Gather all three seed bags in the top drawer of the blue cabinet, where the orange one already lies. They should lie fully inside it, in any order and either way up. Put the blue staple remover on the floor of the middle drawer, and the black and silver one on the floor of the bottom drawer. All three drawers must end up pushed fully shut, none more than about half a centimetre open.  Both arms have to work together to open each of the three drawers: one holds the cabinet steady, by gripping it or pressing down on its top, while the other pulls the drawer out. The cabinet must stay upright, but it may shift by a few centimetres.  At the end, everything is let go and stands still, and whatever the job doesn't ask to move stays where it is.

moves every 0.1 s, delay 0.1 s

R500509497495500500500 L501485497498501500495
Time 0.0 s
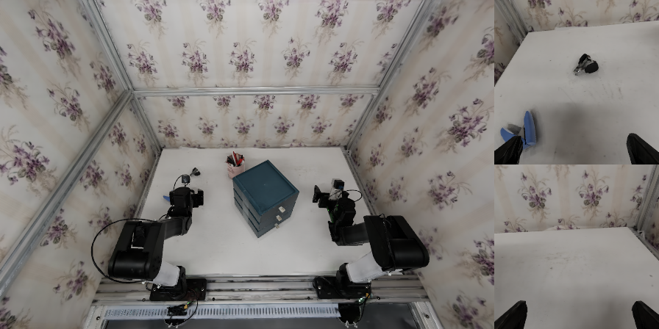C550 R588690380504519598600503496088 L430699380479547586597517515088

R500519494491501501500 L502471494496501499495
R500522493489501501500 L503462494497501499500
R500525489486502502495 L511457495496502499491
R500527484484503502495 L518467492490503499491
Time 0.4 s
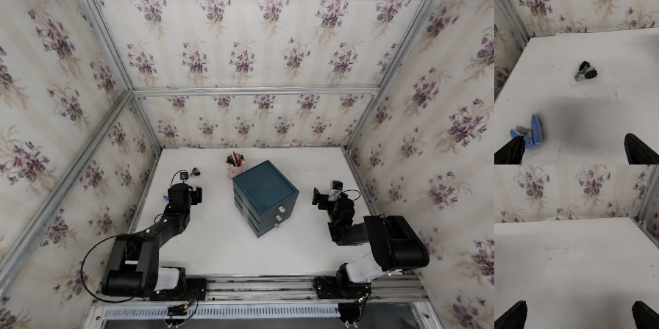C550 R588695379504527596600503495088 L430690379480547586598516514082

R500525483484503502500 L520479489487502499495
R497529477481503502495 L524480488486502499491
R496534470478504502495 L525481486485501499491
R496528474482503501500 L517487488488499499495
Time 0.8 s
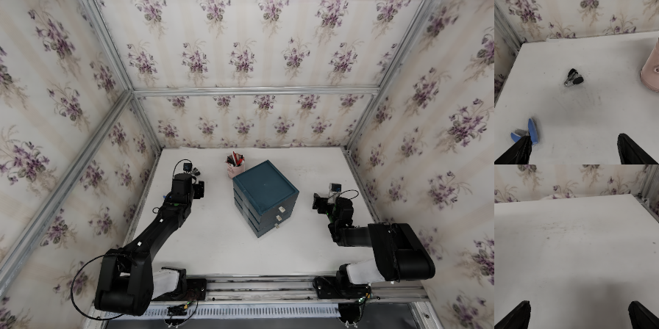C550 R587701374504540592600504494081 L438680379485554583598516507070

R495527470482504500493 L515486488490499499494
R495527467481504499493 L514488488490498500494
R491523462482503497490 L520481489490499500491
R491521460482503496493 L523476492491499500494
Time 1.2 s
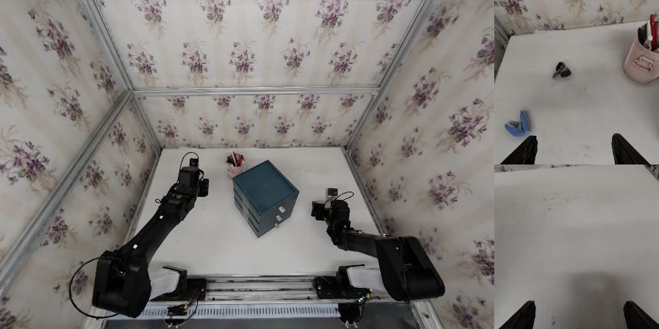C550 R584706367504553584600503493072 L446675377489562578599515503061

R491520459483503494490 L522480492490499500491
R493520458484503492493 L520486490488499500493
R495518459486502489489 L521488489488499500490
R497517459488501488492 L522487488488499500493
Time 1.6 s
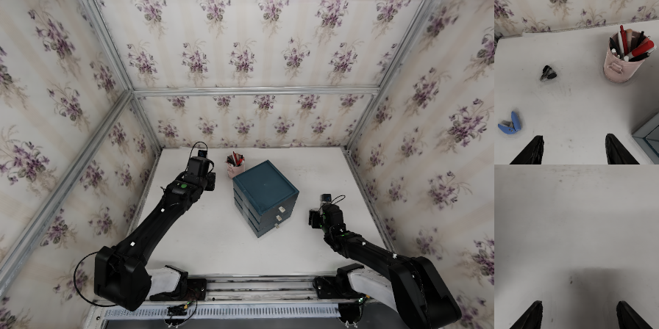C550 R577709357504563578600498496060 L455667376493567574599512498050

R498513461491500485487 L523488488488500501490
R498510463494499484491 L523489489488500501493
R494504468499496483490 L523491489488499501490
R492499471503494484494 L524491488489499501494
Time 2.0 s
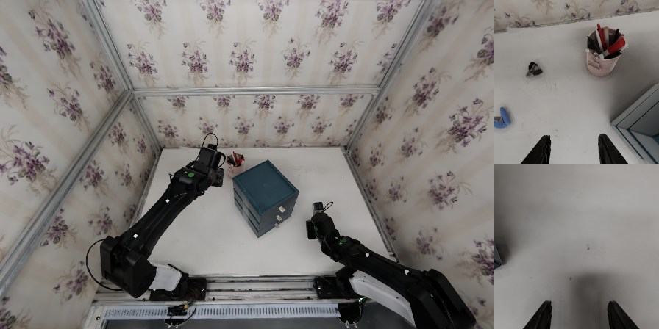C550 R571711347505567574599487505045 L466661375497574567599510493038

R487495477506491486500 L525493488489500501491
R483491482509490489500 L525494488490500501494
R479490485509489491500 L525496489490500501491
R476489486510487493500 L527498488490500501494
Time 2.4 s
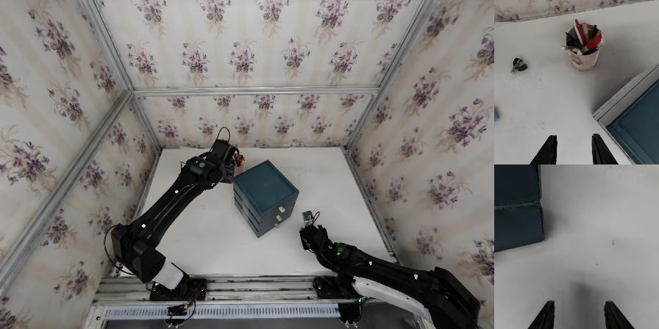C550 R561709339498562578595477521041 L476657373500579561599508489027

R473489488509487496500 L528500488490500500491
R470488490509487498500 L529501488490500500494
R466488491508486499500 L529503488489501500491
R465488492507486500500 L528503489490501500494
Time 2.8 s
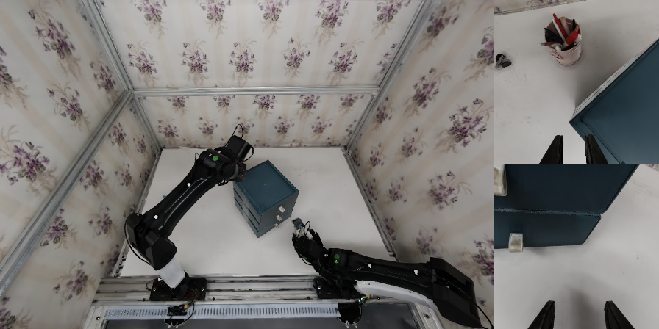C550 R550707334484558580589472537041 L487656371503583555599506486016

R473487497506490501500 L518504490491500500500
R475486500506492502500 L516505490492500501500
R476487501504492502500 L516504490492500501500
R475488499503492502500 L518503491493501500500
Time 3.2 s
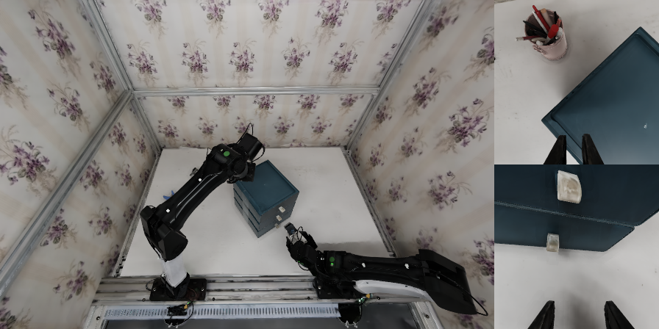C550 R543707331477556579583469547041 L495656370505587550599503484012

R479488500503493503500 L513504492494501501500
R485491500502496502500 L508505492494500501488
R491493500502498501500 L507504493495500501488
R493494500501499500500 L509503494495500501500
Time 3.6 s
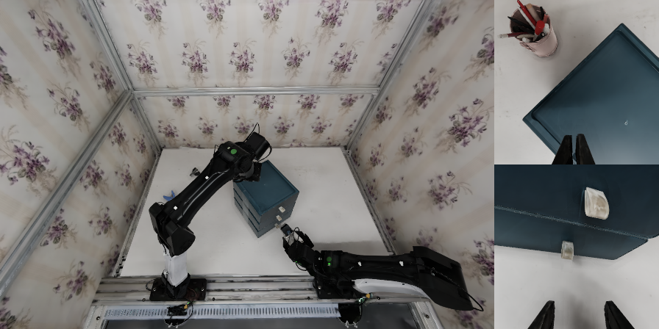C550 R540707331473556578580468551041 L500656369507588546598501482001

R494494501 L509504494495500501500
R495495501501499499500 L508504494495500502500
R496496501 L507505494495500502500
R497496501 L507504494496501502500
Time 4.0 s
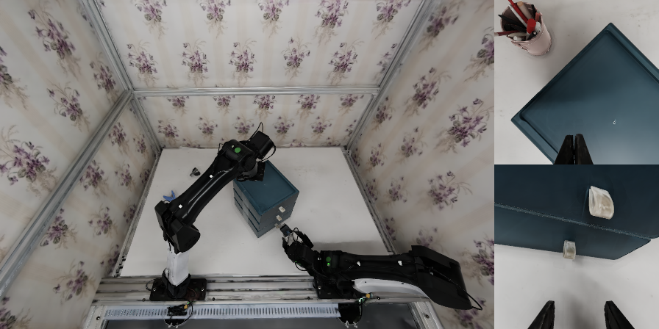C550 R540708331473557578579467551041 L504655368509589544598500481000

R497495501 L504505494496500502500
R497495501 L501505495497500502500
R497495501 L499504496497500502500
R497495501 L499504496498500502500
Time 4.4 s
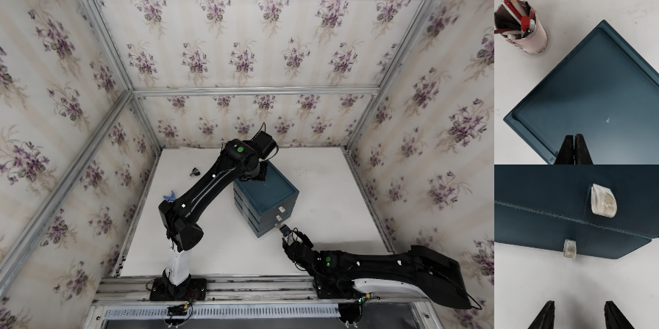C550 R540708331473557578579467552041 L505655368509590543598499480000

R497495501 L499504497498499502500
R497495501 L499504497
R497495501 L499503498
R498496501 L499502499
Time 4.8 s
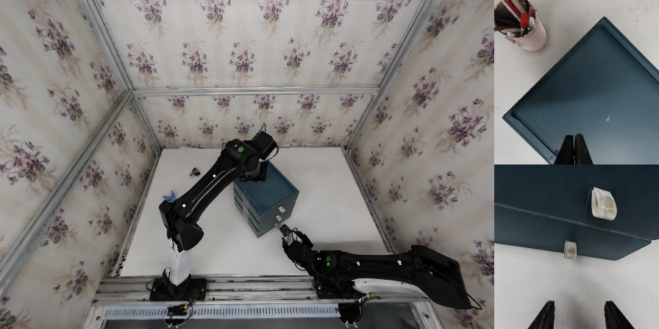C550 R539707331473557578579467552041 L505656367509591541598500481000

hold
hold
hold
hold
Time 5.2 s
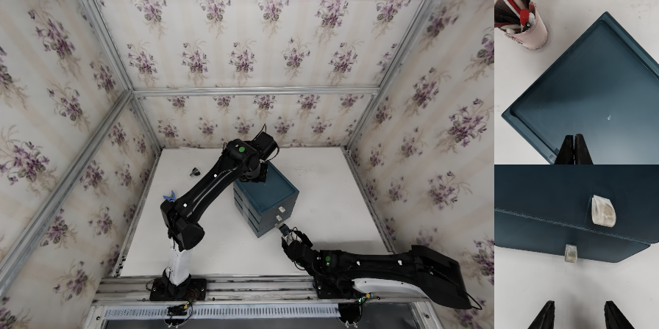C550 R539706331473556578579467552041 L505657367508591540598500481000

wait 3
R493494503502500504500 L500504500
R486488505504499508500 L500507500
R481485508506498511500 L500511500
R478484511507497513500 L499510500
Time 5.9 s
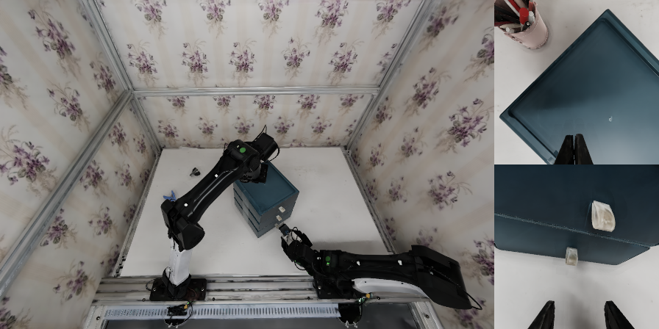C550 R537705331471554579579468552041 L505659367506592540598501481000

R481488511507498512500 L499505501
R485493511506498511500 L499500500503500497500
R490498510505498509500 L499497500504500496500
R494502509504498508500 L498495499504500496500
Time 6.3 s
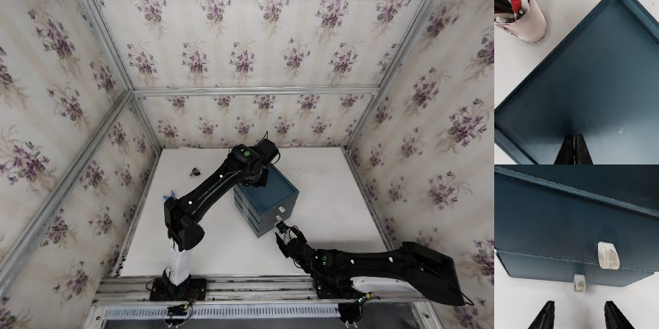C550 R532702334465546581581472551041 L506665367504593537598503481000

R494502508504497507500 L498496499504500496500
R493501507504497507500 L499497499504500496500
R492501508504497507500 L499500499504500497500
R491501509504496506500 L499503500503500497500
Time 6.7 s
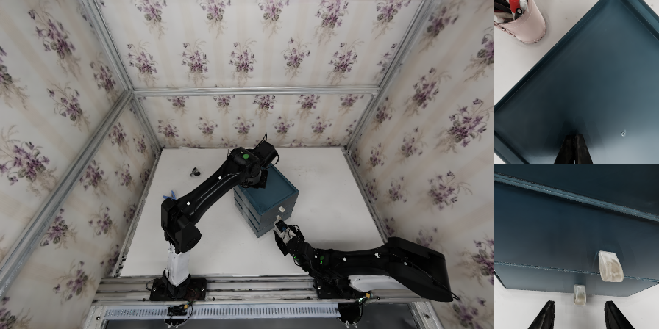C550 R530702337462541583582473551041 L505667367505592539598502481000

R492503510504497505500 L499507499
R493503511504497505500 L499510499
R495507510502497503500 L499514499
R498509509501498502500 L499516499
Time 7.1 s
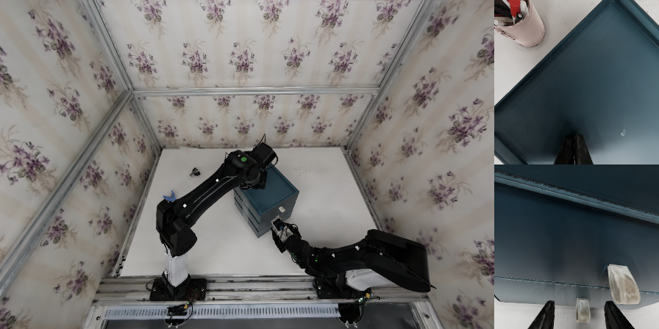C550 R528705340461539583581473551041 L505667367508590542598500481000

R499508505501498501500 L499517499
R500508502500498500500 L498517499497500502500
R502507501499499500500 L498517498496500502500
R505508501498500499500 L497517497496500502500
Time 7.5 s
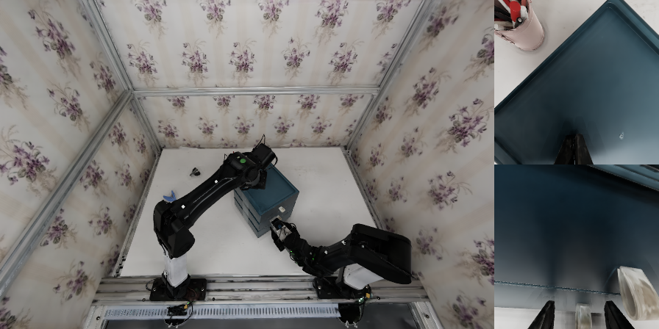C550 R528707342461539583581471551041 L506666368509589544598499481000

R506511500498500498500 L497517497496500502500
R506513500497500497500 L497517497496501502500
R507515499497500496500 L497517496495501503500
R506511500497500497500 L497517496495501503500
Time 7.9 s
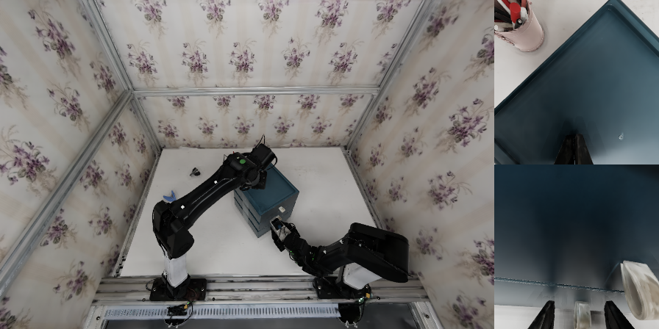C550 R528709342462540583581470551041 L506666368510589545598499481000

R506509499498500498500 L498517495495501503500
R505508499 L498517496495501503500
R504507499 L497517496495501503500
R504507499 L497517496495501503500
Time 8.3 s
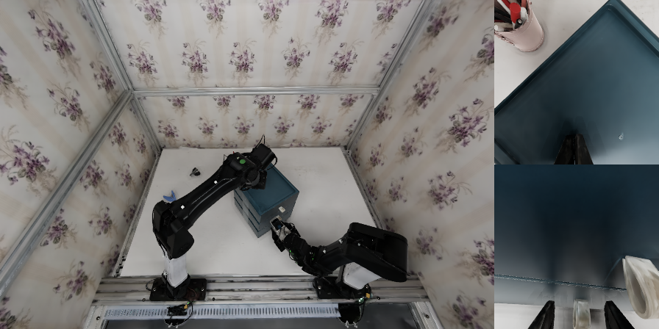C550 R529710342463541583580469551041 L506666368510589545598499481000

R504507499498499499467 L497517496495501503500
R504506499498499499467 L498517495495501503500
R503504499499499500484 L497517496495501503500
R502504498499499500494 L497517495495501503500
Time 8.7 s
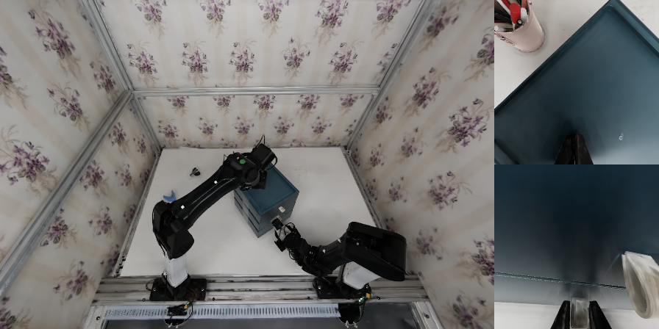C550 R529710343463542583580469551015 L506666368510589545598499481000

R502504498499499499494 L497517495495501503500
R502504498498500499494 L497517495495501503500
R502504498 L497517495494501503500
R502504498 L497517496494501503500
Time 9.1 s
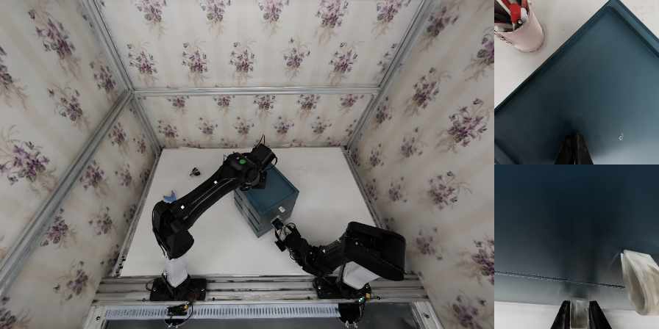C550 R530710343463541583580469551015 L506666368510589545598499481000

R502504498 L497517495494501503500
R502504498 L498517495494501503500
R502504498 L498517495494501503500
R502504498 L498517495494501503500
R501504499 L498517495494501503500
R501504499 L498517495495501503500
R501504499 L498517495495501503500
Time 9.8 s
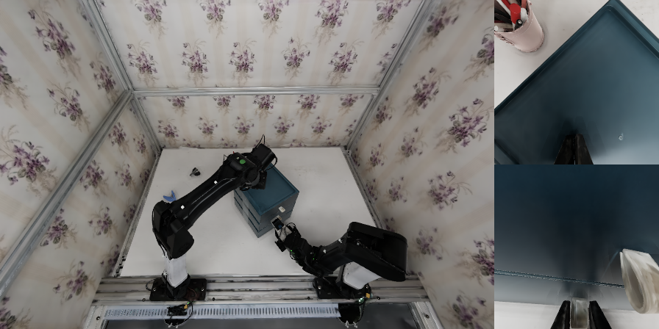C550 R530710342463542583580470551015 L506666368510589545598499481000

R501504499 L498517495495501503500
R502504500 L498517495494501503500
R501503500 L498517495494501503500
R501503500 L498517495494501503500
R500502499 L498517495495501503500
R501502500 L498517494494501503500
R501502500 L498517495494501503500
R501502500 L498517495494501503500
R500502499 L498517495494501503500
R501502499 L499517494494501503500
R501502499 L498517494494501503500
R501502500 L498517494494501503500
R501502500 L498517495494501503500
R507510497497501495490 L498517495494501503500
R513518493494501491490 L498517494494501503500
R519523489491503487490 L498517494494501503500
R527528485489504483490 L498517494494501503500
R532529481488504481490 L498517495494501503500
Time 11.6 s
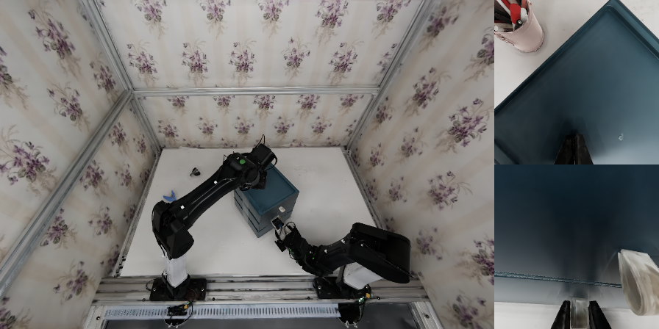C550 R530710342464544582581471551015 L506666368510589545598499481000

R535530479488504480490 L498517495494501503500
R536529478488504479490 L498517494494501503500
R536528478488504478490 L499517494495501503500
R536527479488503477490 L499517494494501503500
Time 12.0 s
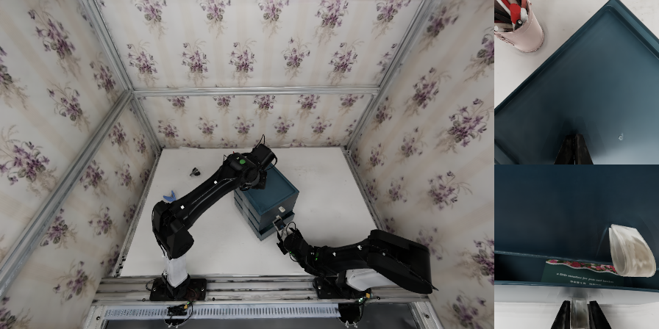C550 R532710339467551580582474551015 L506666368510589545598499481000

R536527479489503477490 L498517495494501503500
R537526479489503476490 L497517495494501503500
R538525478489502476490 L498517495494501503500
R539524477488502476490 L498517494494501503500
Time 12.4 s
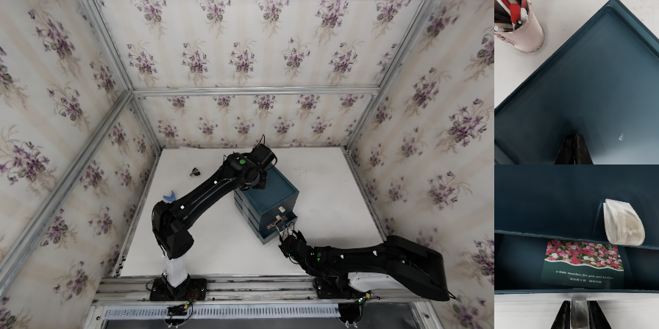C550 R535711335472558577583475549015 L506666368510588545598499481000

R540523477488502476490 L498517494494501503500
R540522476487502475490 L498517495495501503500
R541520476487502475490 L498516495495501503500
R542517475487503475490 L498517495495501504500
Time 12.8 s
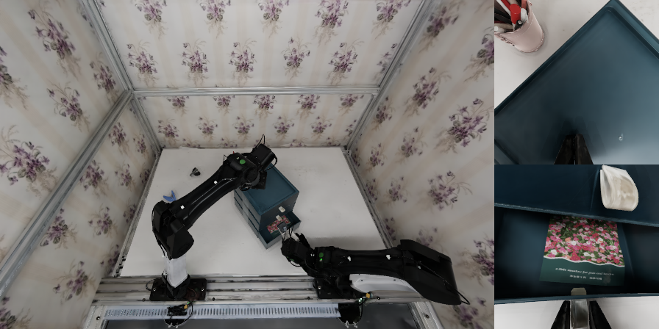C550 R538711330477566572583475549015 L506666368510588546598499481000

R544516475486503475490 L498517494494501504500
R546515473485503474490 L497516494494501503500
R547514472484503474490 L497517495494501503500
R549513469483504474490 L497517494494501503500
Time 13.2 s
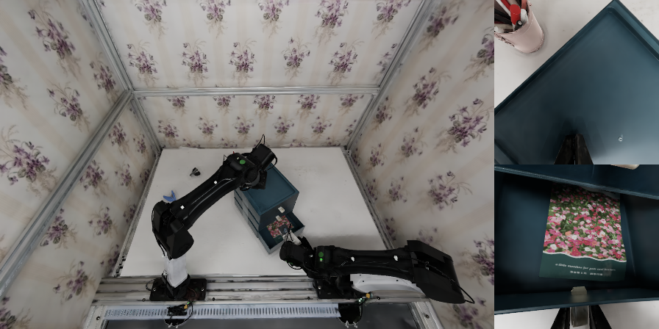C550 R541711325484575565583475549015 L506666368510588546598499481000

R551511467482504474490 L498516494494501504500
R554510463480505473490 L498517494494501504500
R556508461478506473490 L497516494494501504500
R555506458478507473490 L497516495494501503500
